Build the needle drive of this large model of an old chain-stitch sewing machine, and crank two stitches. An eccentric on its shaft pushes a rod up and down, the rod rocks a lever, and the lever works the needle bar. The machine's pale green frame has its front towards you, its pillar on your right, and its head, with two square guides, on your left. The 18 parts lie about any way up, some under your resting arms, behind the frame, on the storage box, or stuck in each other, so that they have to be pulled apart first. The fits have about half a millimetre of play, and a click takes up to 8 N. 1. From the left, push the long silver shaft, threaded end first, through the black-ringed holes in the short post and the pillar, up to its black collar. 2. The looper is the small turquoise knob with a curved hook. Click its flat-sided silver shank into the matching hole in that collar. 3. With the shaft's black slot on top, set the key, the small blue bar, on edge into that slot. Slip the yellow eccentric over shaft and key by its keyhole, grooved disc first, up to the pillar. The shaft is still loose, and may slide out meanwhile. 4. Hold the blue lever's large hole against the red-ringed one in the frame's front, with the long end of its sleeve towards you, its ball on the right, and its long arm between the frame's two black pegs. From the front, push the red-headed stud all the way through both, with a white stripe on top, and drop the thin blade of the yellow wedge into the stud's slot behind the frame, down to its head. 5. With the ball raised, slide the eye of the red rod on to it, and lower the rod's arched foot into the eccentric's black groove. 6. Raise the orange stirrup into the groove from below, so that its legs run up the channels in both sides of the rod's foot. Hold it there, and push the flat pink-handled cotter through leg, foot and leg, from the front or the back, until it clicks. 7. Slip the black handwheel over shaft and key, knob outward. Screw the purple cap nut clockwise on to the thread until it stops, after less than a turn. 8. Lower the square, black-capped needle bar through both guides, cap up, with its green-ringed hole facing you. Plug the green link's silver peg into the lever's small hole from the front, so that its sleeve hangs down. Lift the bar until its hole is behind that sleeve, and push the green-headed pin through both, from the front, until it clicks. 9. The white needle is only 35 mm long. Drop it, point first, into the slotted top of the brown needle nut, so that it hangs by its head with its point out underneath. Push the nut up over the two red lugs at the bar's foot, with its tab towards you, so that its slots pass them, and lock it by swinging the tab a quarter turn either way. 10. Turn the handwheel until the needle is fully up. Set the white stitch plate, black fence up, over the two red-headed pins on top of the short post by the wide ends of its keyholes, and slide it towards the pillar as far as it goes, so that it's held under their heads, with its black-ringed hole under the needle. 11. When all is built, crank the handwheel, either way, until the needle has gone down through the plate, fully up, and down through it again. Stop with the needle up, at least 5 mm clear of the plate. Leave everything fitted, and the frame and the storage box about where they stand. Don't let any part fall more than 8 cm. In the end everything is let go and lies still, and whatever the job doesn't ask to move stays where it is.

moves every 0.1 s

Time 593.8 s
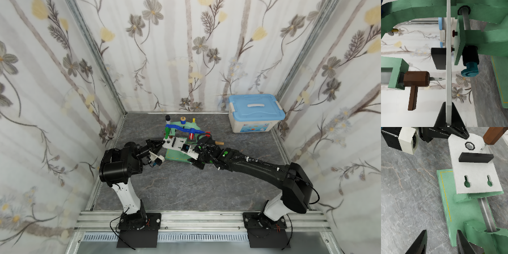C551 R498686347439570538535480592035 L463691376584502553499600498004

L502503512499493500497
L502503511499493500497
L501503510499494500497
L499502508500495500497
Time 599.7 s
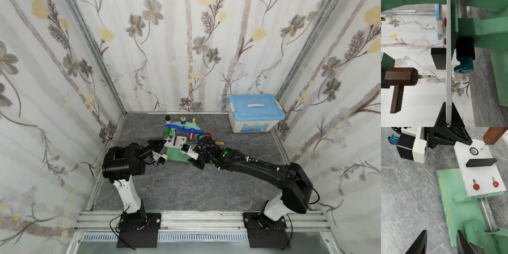C551 R498686347439570538535480592034 L464694379580502560499600498004

hold
hold
hold
hold
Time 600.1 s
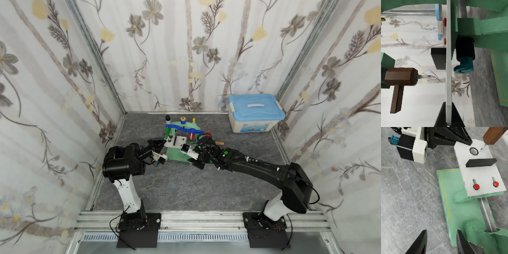C551 R498686347439570538535480592034 L464694379580502560499600498004

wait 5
L502501499
L503500498
L503500498
L503500499
L504500498
L505500498
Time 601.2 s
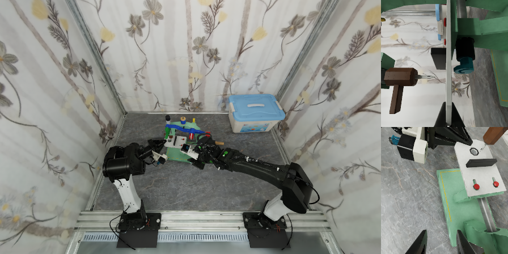C551 R498686347439570538535480592034 L464694379580502560499600498004

L506500498
L506501498
L504501498
L504501498
L504501497
L504501497
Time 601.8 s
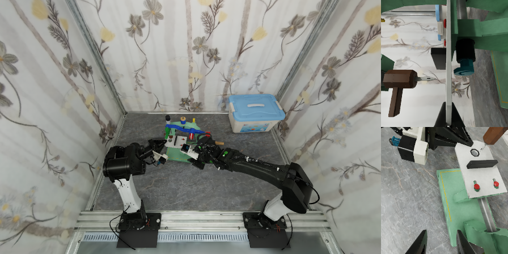C551 R498686347439570538535480592034 L465694379580502560499600498004

L504501497
L503500498
hold
hold
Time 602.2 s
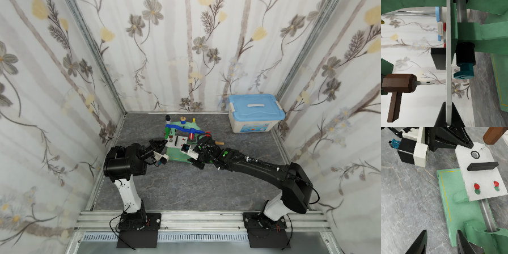C551 R498686347439570538535480592034 L466694379580502560499600498004

hold
hold
hold
L500500499
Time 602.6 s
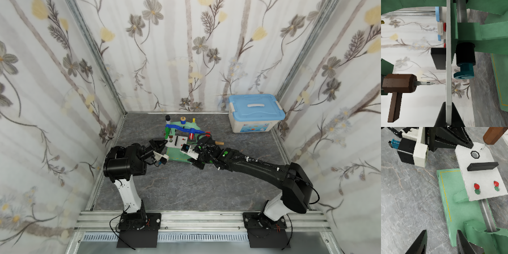C551 R498686347439570538535480592034 L466694379580502560499600498004

L502500499
L503500499
L504500499
L504500499
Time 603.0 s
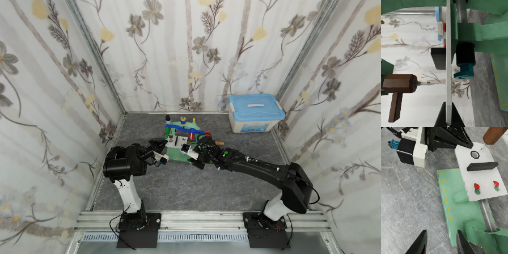C551 R498686347439570538535480592034 L466694379580502560499600498004

L505500499
L506500498500503500498
L508500496500504500498
L508501495499504500498
L509501495500505500498
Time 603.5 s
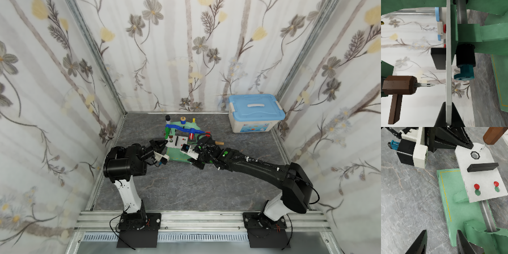C551 R498686347439570538535480592034 L466694379580502560499600498004

L509501495500505500498
L508501495499505499498
L506501496499504499498
L505500498500503500498
L503500499500502500498
L502500500500501500498
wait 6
L505500497500503500498
L508501495499505499498
L511501492499507499498
L514501488499509499498
L517501486499511499498
L520501483499513499498
L520501483499513499498
L520501483499513499498
L515501487499510499498
L512501490499508499498
L510501492499507499498
L508501493499506499498
L506501495500504499498
L504500497500503500498
L503500498500502500498
L502500499
L500500500500501499498
hold
hold
hold
hold
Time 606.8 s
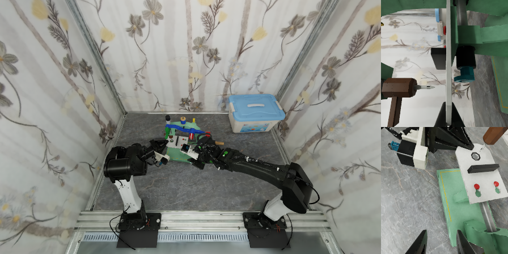C551 R498686347439570538535480592034 L467694379580502560499600498004

L500501500499501500530
L500501500499501500530
L499498501501499500520
L496492504504497500500
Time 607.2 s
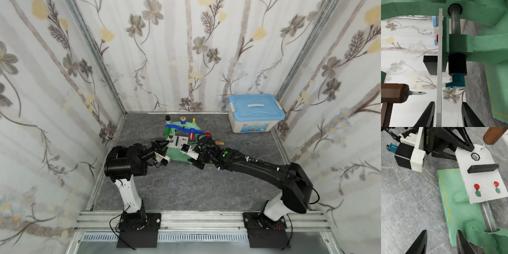C551 R498686347439570538535480592034 L468696377582504557499600494032

L495491505504496500500
L495492505504496500500
L496493505503497500500
L497494504503497500500
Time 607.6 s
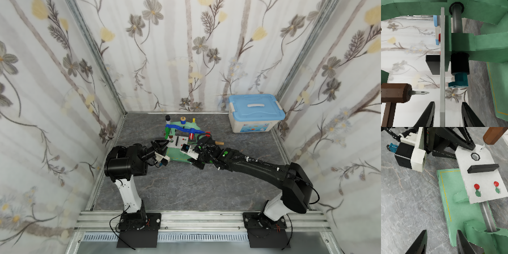C551 R498686347439570538535480592034 L468696377582503557499600496032

L498495503
L498496502
L499497501
L500498500
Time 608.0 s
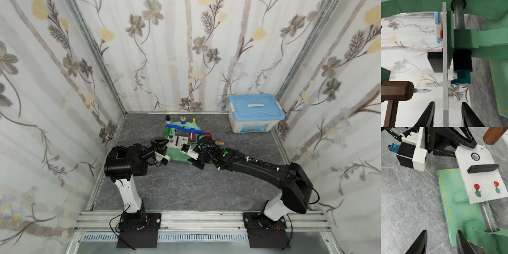C551 R498686347439570538535480592034 L468695378581502559499600497032

hold
hold
hold
hold
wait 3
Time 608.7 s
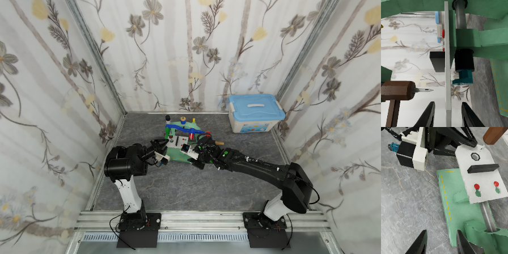C551 R498686347439570538535480592034 L468694378581502559499600498032

hold
L497501501
L493501502500499500500
L487501503500497500500
L482501505500495500500
L485501504500496500500
L486501504500496500500
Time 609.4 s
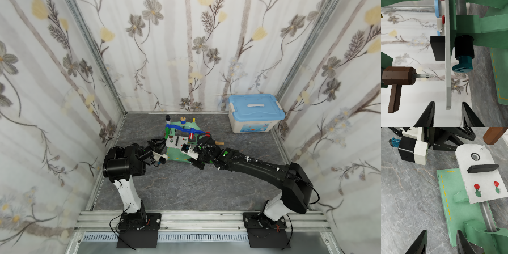C551 R498686347439570538535480592034 L463694379578502563499600498032

L487501503500497500500
L487501503500497500500
L489501502500497500500
L490501502
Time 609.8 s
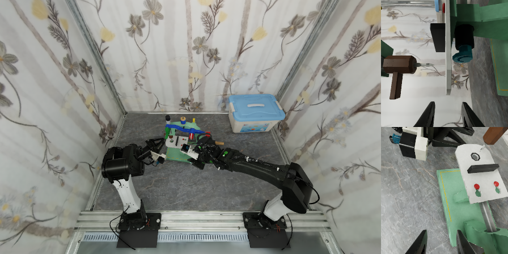C551 R498686347439570538535480592034 L460694380576502565499600498032

L490501502500498500500
L489501502500497500500
L490501502
L493501502
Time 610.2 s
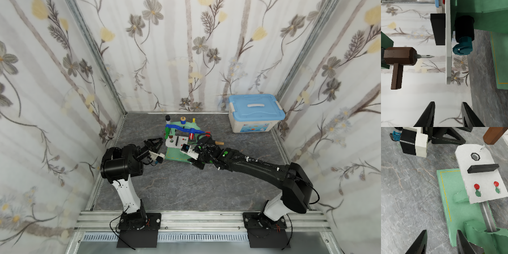C551 R498686347439570538535480592034 L458694381574502567499600498032

L495501501
L497501501
L498501501
L498501501
L497501501
L498501501
hold
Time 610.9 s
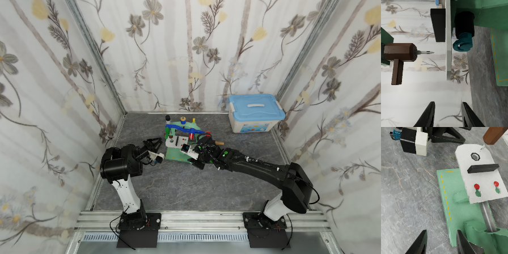C551 R498686347439570538535480592034 L457694381573502568499600498032

hold
hold
R512497499502500503500
R524494498504499506500
R537489497506498509500
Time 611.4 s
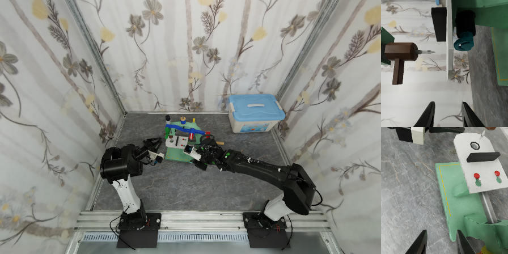C551 R504689347440570539536480591034 L456694381573502568499600498032

R539476496509496514500
R535469497511494516500
R533471498511492516500
R532475499510490515500
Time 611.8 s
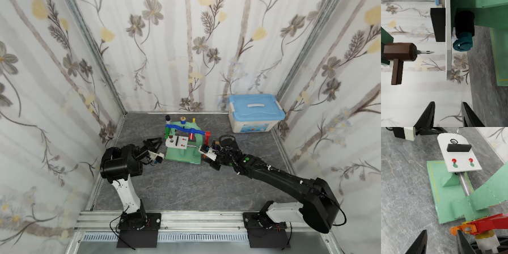C551 R519684348433559544539478589034 L457694381574502568499600498032

R533478499509489514500
R532481502509487513500
R530483504509485513500
R527486504508484513500
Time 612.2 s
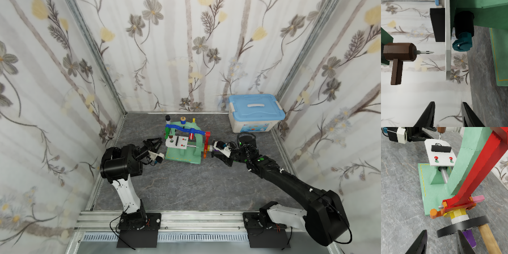C551 R534681353425549545539477589034 L457694381574502568499600498032

R525491505507482512500
R522495507507480512500
R512498502505482510500
R511498505506482510500
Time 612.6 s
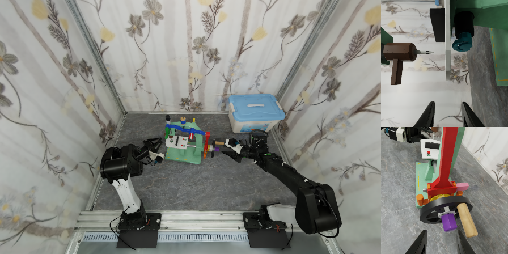C551 R544684358418541539533478592034 L457694381574502568499600498032

R511492508508482511500
R510491510507485509500
R510493509506487509500
R507493503505487508500
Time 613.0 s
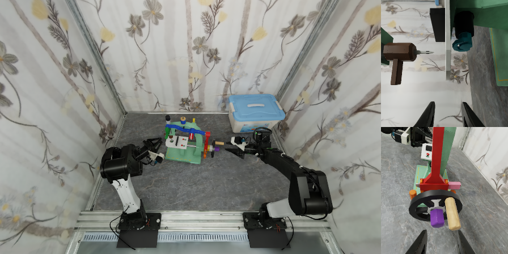C551 R549685364412534533525475593034 L457694381574502568499600498032

R507495503503488508500
R507497503501489507500
R504496500501490506500
R501495496500492505500
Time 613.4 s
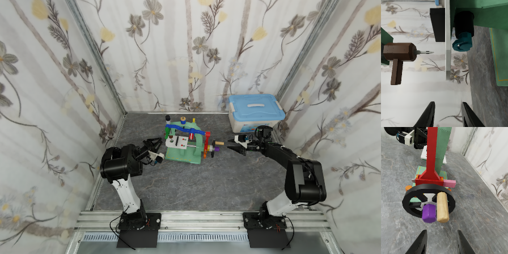C551 R553686368409530528520473594034 L457694381574502568499600498032

R497496495499493505500
R494497496499494505500
R493498499498494506500
R493499500498494506500
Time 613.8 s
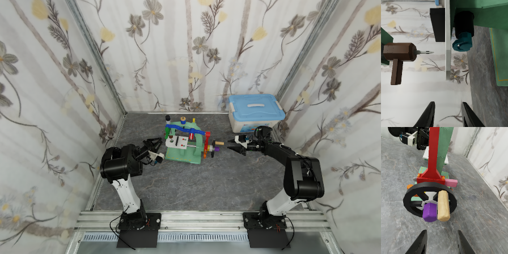C551 R552687368408529525518474595034 L457694381574502568499600498032

R493497502500495505500
R494494501500495505500
R494492499501496504500
R494492497500496504500
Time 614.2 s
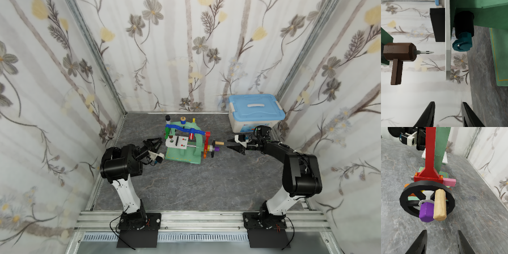C551 R552688370407528524517474595034 L457694381574502568499600498032

R494493496500496504500
R494493495499496504500
R495493495499496504500
R495494496499497503500
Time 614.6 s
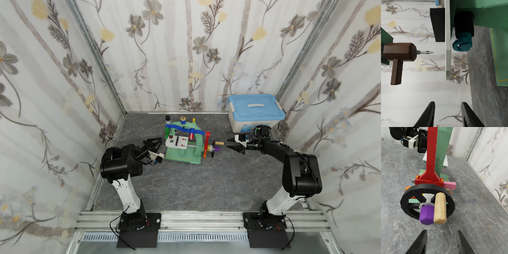C551 R552686370406526523516473595034 L457694381574502568499600498032

R497497497499498502500
R498500497
hold
hold
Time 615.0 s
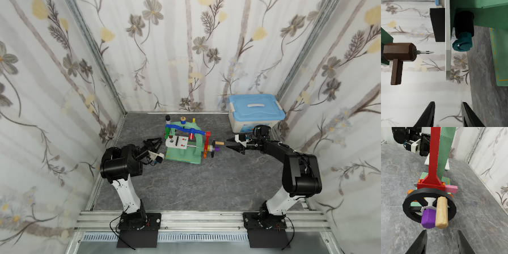C551 R551686369405524521515474595034 L457694381574502568499600498032

hold
hold
R494503502
R488505503
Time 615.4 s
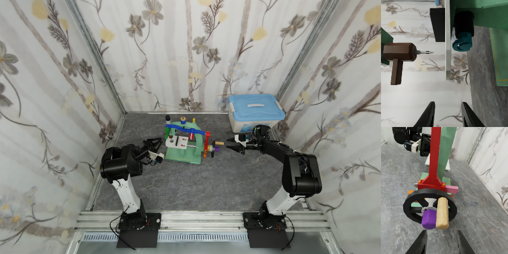C551 R550686369405524520514474596034 L457694381574502568499600498032

R484506505
R486508505
R490509507498503498500
R495508507499504498500
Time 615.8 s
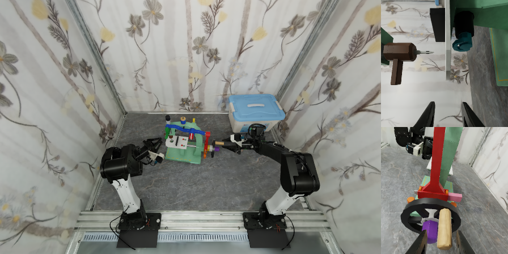C551 R544686369404523518512474596034 L457694381574502568499600498032

R496508507499504498500
R496508506499504498500
R494509505499503498500
R494509505499503498500
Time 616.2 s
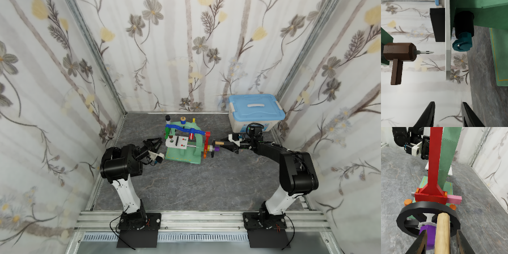C551 R542687370404523518512474596034 L457694381574502568499600498032

R495509505499504498500
R499508504499504498500
R501507504500504498500
R502506504500504498500
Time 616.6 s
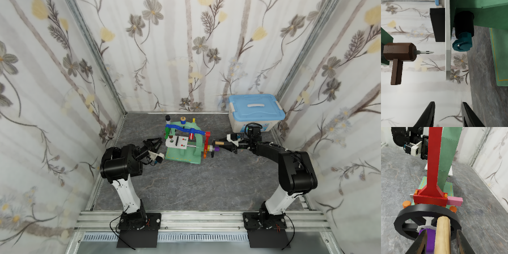C551 R541687371404523518512475596034 L457694381574502568499600498032

R502506503500504498500
R502507503499503498500
R502506502499503498500
R502505502
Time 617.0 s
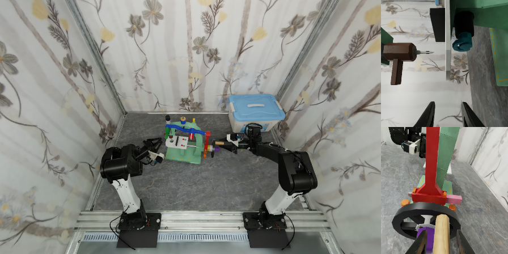C551 R541688371405524520513475596034 L457694381574502568499600498032

R502504501
R501502501
hold
hold
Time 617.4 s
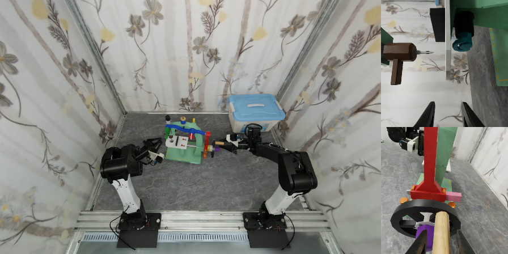C551 R541689371405525521514475596034 L457694381574502568499600498032

hold
hold
R500499500500500500492
R500499500500500500492
R500499500500500500484
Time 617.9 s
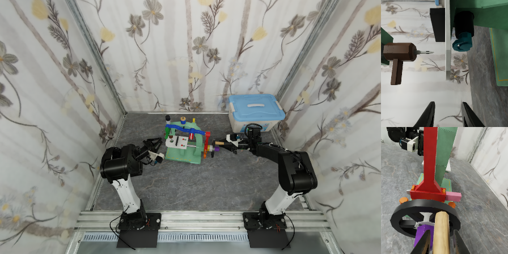C551 R541689371406525521514475596024 L457694381574502568499600498032

R500499500500500500484
R500499500500500500486
R500499500500500500489
R500499500500500500493
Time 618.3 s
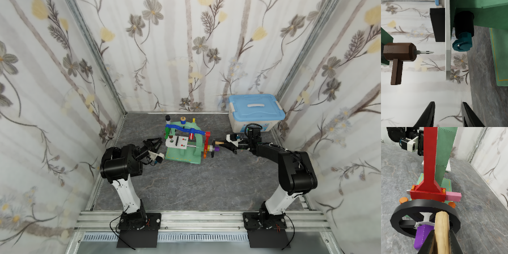C551 R541689371406525521514475596017 L457694381574502568499600498032

R500499500500500500493
R500499500500500500493
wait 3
R501501504
R501502508
R502506514
